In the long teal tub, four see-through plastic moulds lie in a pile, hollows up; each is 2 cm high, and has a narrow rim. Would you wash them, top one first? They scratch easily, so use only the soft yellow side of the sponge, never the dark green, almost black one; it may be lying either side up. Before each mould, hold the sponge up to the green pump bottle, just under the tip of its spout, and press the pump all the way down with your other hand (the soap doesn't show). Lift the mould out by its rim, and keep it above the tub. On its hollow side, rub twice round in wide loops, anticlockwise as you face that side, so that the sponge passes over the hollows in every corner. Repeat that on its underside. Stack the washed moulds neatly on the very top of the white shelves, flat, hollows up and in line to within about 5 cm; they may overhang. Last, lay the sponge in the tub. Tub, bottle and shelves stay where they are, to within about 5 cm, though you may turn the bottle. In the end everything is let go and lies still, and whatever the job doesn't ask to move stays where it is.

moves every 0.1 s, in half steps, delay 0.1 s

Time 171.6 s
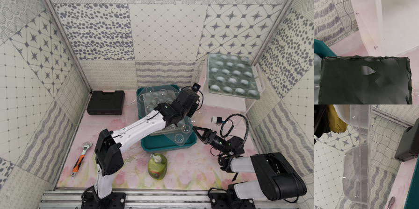C550 R546666353416486553509592538003 L542647381542549576582516445051

R500492498506502499498 L428518545496500509500
R500492498506502499498 L428518545496500509500
R500492498506500501498 L430520543496502509500
R500492498 L421516549496502509500
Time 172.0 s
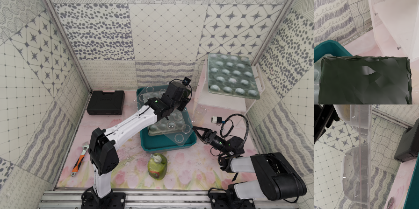C550 R546666353417486553510592539003 L532645388542549577582516445051

R499492498 L428518543496500509500
R499492498 L428518543496500509500
R499490498506500501498 L430516543496502509500
R499490498506500501498 L420512551496502509500
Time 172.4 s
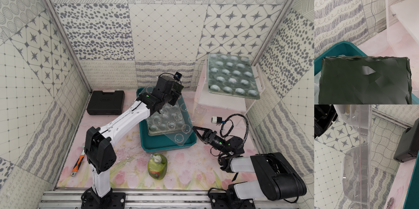C550 R546666353417486554510592538003 L523644395542549577582516445051

R499488496508500502498 L430510543496500509500
R501488496508500502498 L432508544494500507500
R501488496508500502498 L440510545494504507500
R501490496508500502498 L434510554495504505500
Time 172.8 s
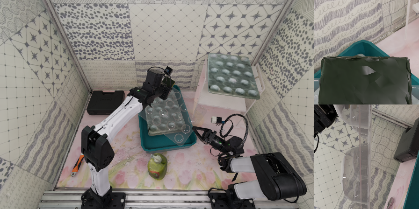C550 R546666353417486554510592539003 L512641402540549578583518447051

R500492498 L448520545492504506500
R500494498 L445536522492506506500
R500492498 L440542502490508506500
R501492496 L450542494491508504500
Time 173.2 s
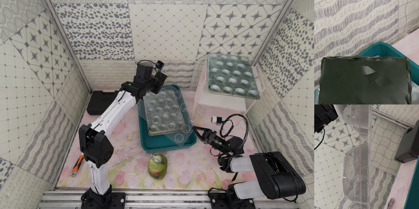C550 R546666353417486554510592539003 L502640409539549578583518447051

R501486496506500501498 L442540474493504503500
R503480497510500500498 L444536452
R503480497510500500498 L443540435
R503478497510500500498 L439538436
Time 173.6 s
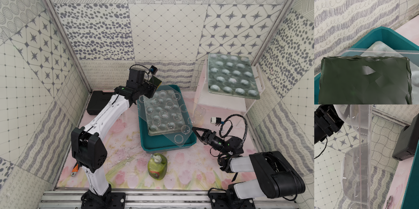C550 R546668353416487554510592537003 L494645404540552576582517445051

R502480499510500500498 L440538439
R502482499510500502498 L440542441
R502486500508502502498 L440552439
R500486500508500502498 L442552439
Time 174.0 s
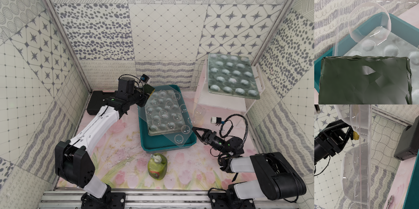C550 R546667352416487553509592538003 L485649394540551576582517446051

R500486500508502502498 L442550439
R502486500508502502498 L465552432
R502486500508502502498 L486550427
R502486500508502502498 L502542441
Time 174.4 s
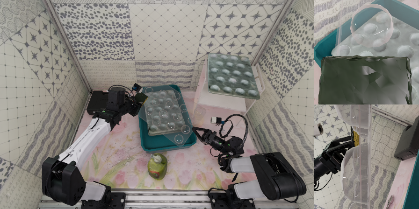C550 R546667352416487553509592538003 L476654383539550577582518446051

R502486500508502502498 L518536457
R502488500508502502498 L530530470
R502490500506500501498 L533528473
R500490498506498499498 L524528475
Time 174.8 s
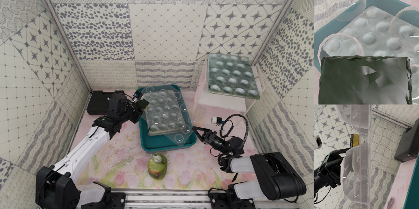C550 R546666353417486554510592539003 L480656376541550576581519444051

R499490498506498499498 L517526479
R497490495506498499498 L512526482496496501500
R497492495 L510526484
R499492496 L510526486
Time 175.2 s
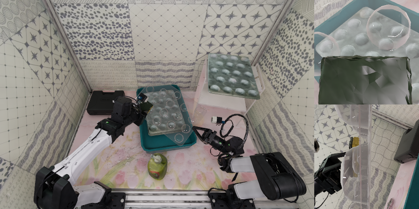C550 R546666353417486554510591539003 L484656374541550576581519444051

R499492496 L510526484
R499492496 L510526484
R499492496 L505526487
R499492496 L500524490
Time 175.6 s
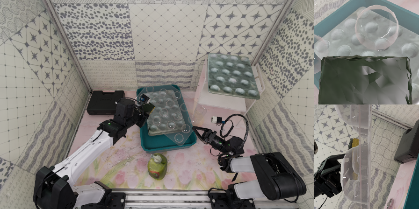C550 R546666353417486554510591539003 L486657372541550576581519444051

R499492496 L497524493
R500492498 L497522493
R500494498 L497524493
R500494498 L497524493
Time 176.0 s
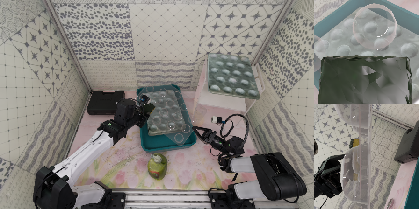C550 R546666353417485554510591540003 L487657372541550576581519444051

R499494498 L497522493
R500494498 L497520495
R500494498 L499518496
R500494500 L499518496
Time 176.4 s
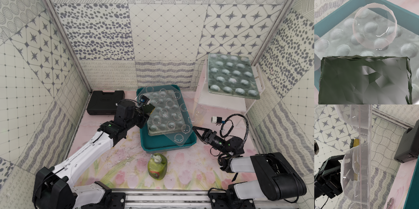C550 R546666353417486553510591540003 L486658372541550577582518445051

R500494498 L499516496
R500492498 L499514496
R502490499 L499510498
R500490498 L500510498
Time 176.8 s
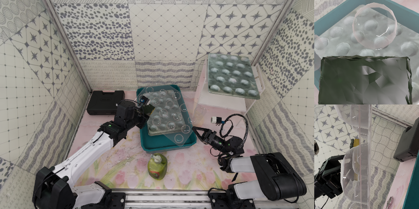C550 R546666352416486553510592539003 L486659371540550577582518445051

R500490498 L500508498
R500490498 L500508498
R502490499 L500508498
R502490499 L500508498
R500490498506500501498 L500506498
R500488498506500501498 L500506500
R500488498506500501498 L500504500
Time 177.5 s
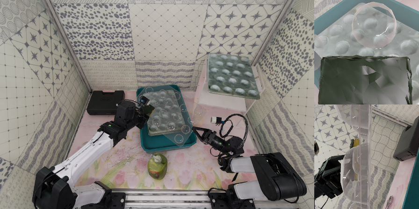C550 R546667352416487553510592539003 L486659371540551576582518445051

R500488498506500501498
R500486498508500502498
R500486498508500502498
R500486498508500502498
R500486498508500502498
R500486498508500502498 L525504483
R500486498508500502498 L549508468
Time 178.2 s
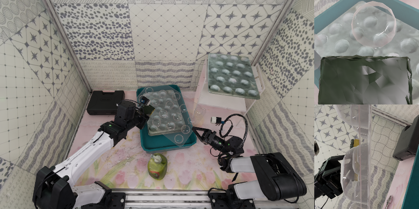C550 R546667353416487553510592538003 L486660371540552576582518445051

R500486498508500502498 L570512455
R499484496510500502498 L549510466
R497484493510498502498 L542510469500494498500
R499484494510498502498 L545510467501492496500
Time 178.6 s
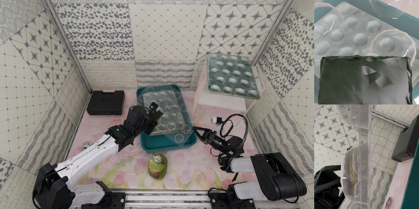C550 R547667353417488554510592537003 L497661364542553574579519442051

R499484494510498502498 L560512457503494497500
R499484494510498502498 L547510468501494496500
R499482496512500503498 L544512469501492496500
R499482496512500503498 L547512468501490494500
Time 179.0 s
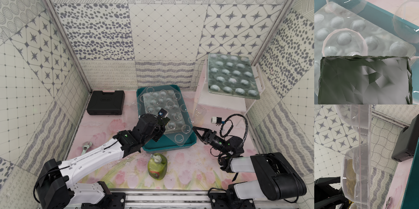C550 R547667353417488554510593536003 L506663357541553574579521442051

R499480494512500501498 L562512455501494494500
R499476494514500501498 L547506468502494492500
R500476492514500501498 L546504470502492492500
R499476494514500501498 L553504467502492492500
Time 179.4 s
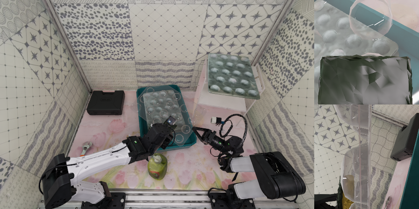C550 R547668353417489554510593535003 L514666350540553575579522443051

R500476492514500501498 L568504454500496492500
R500476492514498503498 L553504467500498492500
R499476494512498503498 L556494489498498491500
R499476494512500503498 L562488506498496491500
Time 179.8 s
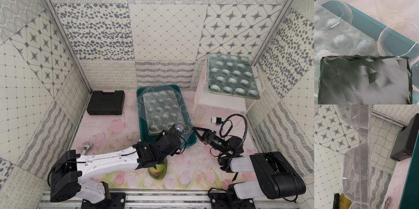C550 R547668353417488555511593536003 L522668343539552576580523444051

R499476494512500503498 L575474530498498491500
R498478491512496503498 L573470548498498491500
R495482488510494502498 L560470557497500493500
R495484488510494500498 L556466567499500494500
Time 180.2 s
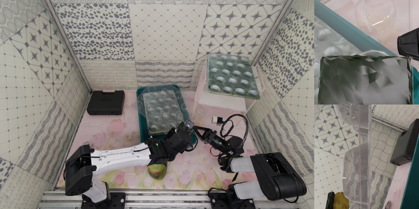C550 R547667354419487557511592536003 L533665346539552576580522444051

R495482488512494501498 L552462574499498494500
R495484488512494501498 L550462574500498492500
R495482488512494501498 L550462576500498492500
R495482488515494499498 L550462577501498494500
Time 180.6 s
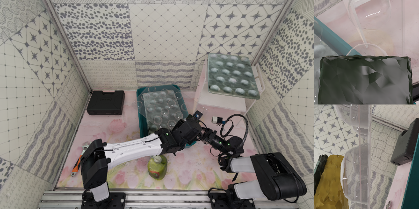C550 R547667354418488557510593535003 L542661355539553575580521443051

R496482489515496499498 L540468567502498492500
R498482491515498499498 L538472566501498494500
R501480496515500499498 L536472566
R501480496516502500498 L526464580502498492500
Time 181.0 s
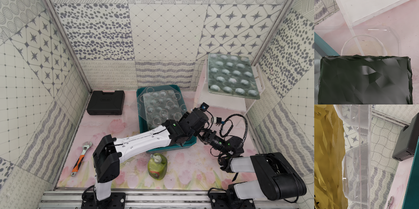C550 R547668353417488554509593535003 L549657362540554574579521443051

R502480499516502500498 L505468583502498492500
R504480499516504500498 L467472580501498494500
R506478501516504500497 L442472581503496495500
R508476502516506500497 L423472581505494495500
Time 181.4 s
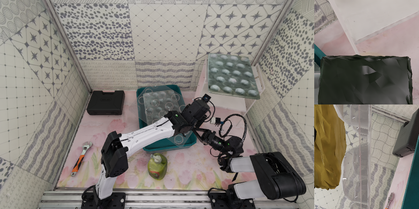C550 R546668352416489553509594534004 L551654370542555573578519441051

R508472502518506500497 L428470571507492496500
R508468502520506503498 L420466569509490496500
R508468502520506503498 L418468569509492498500
R508468502519506505498 L411466572509494498500
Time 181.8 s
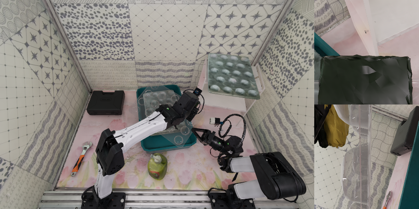C550 R546669352415490552510594533003 L543653378542555572579518441051

R508466502519506505498 L424466562509494496500
R508466500519506505498 L421466564509494496500
R506466499519504505498 L424466562509496496500
R505466497519504505498 L416462569509496496500
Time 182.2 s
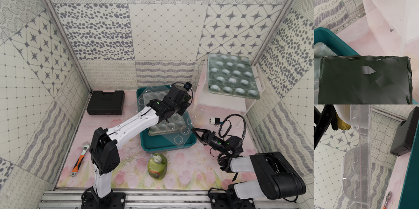C550 R546669353416490553510594533003 L533652386542556572579517441051

R503466497520502503498 L426460561511494496500
R503466495520502503498 L424458560511494498500
R502466492520500503498 L426456561511496498500
R502466492520500503498 L416450569511496496500
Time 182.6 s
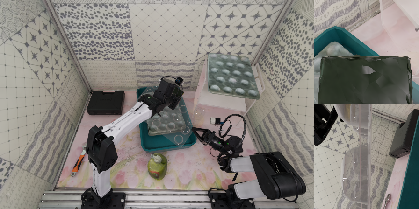C550 R546670353416490554510594533003 L524651393541556572579517441051

R500466492520500503498 L428452561511494496500
R500466492520500503498 L432452560511496496500
R500466492520500503498 L441452560511500496500
R503468495518500504498 L432450570512500495500
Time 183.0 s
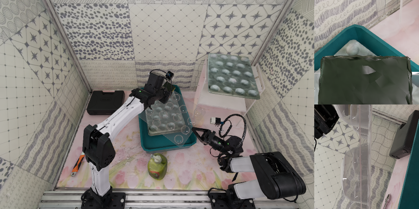C550 R546669353416490554511593534003 L513649401540556573580518443051

R501470494516500504498 L443458560512498495500
R501472494516500504498 L436470538510498494500
R500472492516500504498 L430478518509500496500
R501472494516500504498 L440478510511500496500
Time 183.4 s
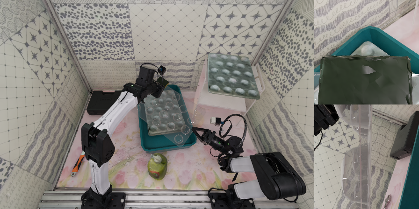C550 R546669353416490554511593535003 L504647407540556572580517442051

R501470494516500504498 L433480488513498497500
R503468495518500504498 L436478468515498495500
R503468495519500505498 L433484453515498495500
R504466499519504505498 L432486449514498495500
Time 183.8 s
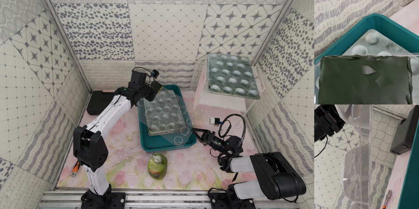C550 R545670352415491552510594533003 L495651403540557572580516442051

R506464499519506505498 L435490452514498495500
R506464499522504503498 L439488453515498495500
R505466497520504503498 L439488453515498495500
R503466495520502503498 L440488451515498495500
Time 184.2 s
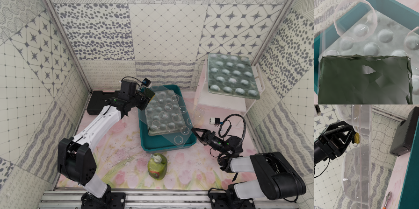C550 R546670353416491553510594533003 L485656392540558571580516442051

R503466495520502503498 L439488453515498495500
R501466494520500503498 L461490446517500496500
R502468492520500503498 L484492439517500496500
R500468492518500502498 L498484456515500495500
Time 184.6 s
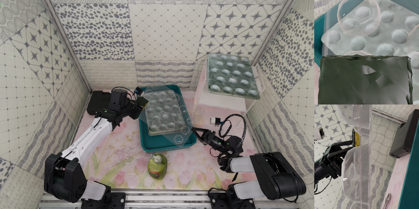C550 R546669353416490554511594534003 L477661382539557572581516443051

R502468492518500504498 L524478467515498495500
R500470492516498504498 L552476471515498495500
R500476492514498503498 L569486461512498495500
R496476489514496503497 L548484472510496494500
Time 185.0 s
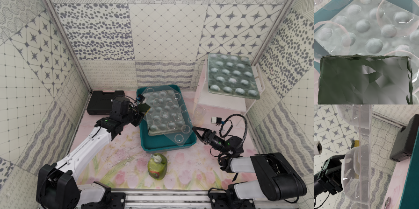C550 R547668354418489555511593535004 L482662374541556572579518442051

R495476488514494503497 L541482475510492494500
R495476488514494503498 L545484474510490494500
R495478488514494503498 L563484461510494492500
R495478488514496503498 L548486472508494492500
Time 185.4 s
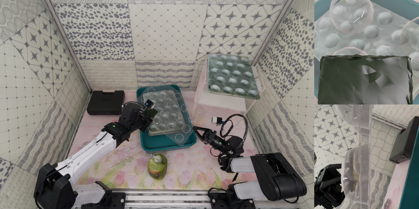C550 R547668354418489556511593535004 L492663367540556573579520441051

R495476488514496501497 L520464468508492492500
R496474489516496502498 L503438462509490490500
R496476491516496502498 L501420445509492490500
R499478494512500501497 L491414434509492490500
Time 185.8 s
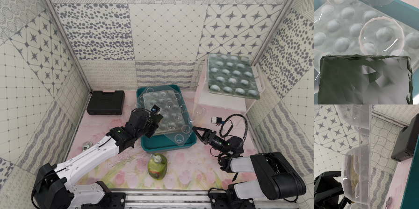C550 R546667353417488554510593537004 L497663359540557572578520441051

R502484499510502502497 L483412434511490488500
R503492503506504501498 L474408434512488484500
R505498505 L477414460514488483500
R505500505 L475416459515488481500
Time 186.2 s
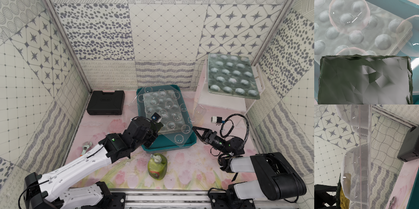C550 R546665352416484552508591541004 L496659346539559570576522439051

R505502505 L472422452515488481500
R505502505 L473422442513490480500
R503502505 L473424457513488478500
R503502503 L472430469511486480500
